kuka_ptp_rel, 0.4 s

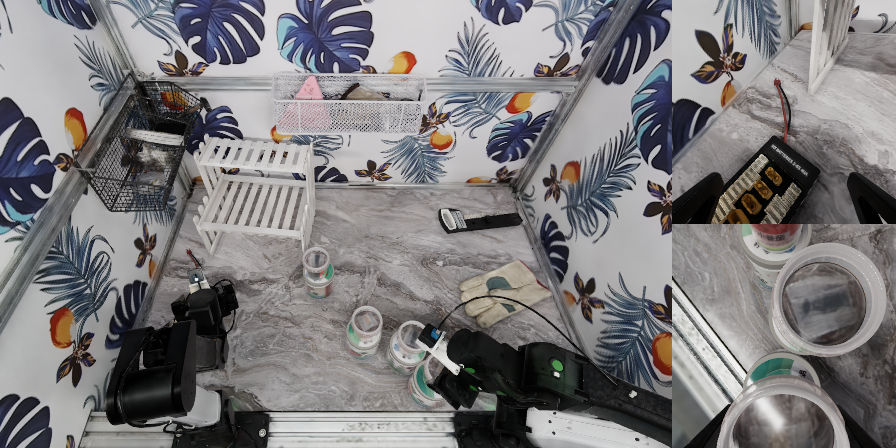R joints 66 41 42 -64 8 13, 93 -156 144, 30 36 -88, 77 -63 0, 70. L joints 9 84 9 49 -16 -2, 312 405 59, 80 42 -43, 42 -90 -10, 94. Camera -118 61 892, 62 0 -78, 0 -100 0

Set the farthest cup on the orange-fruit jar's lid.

R: PTP_REL {A1 0.16, A2 0.04, A3 -0.09, A4 0.06, A5 0.02, A6 0.09}
R: GRIP(66.0)
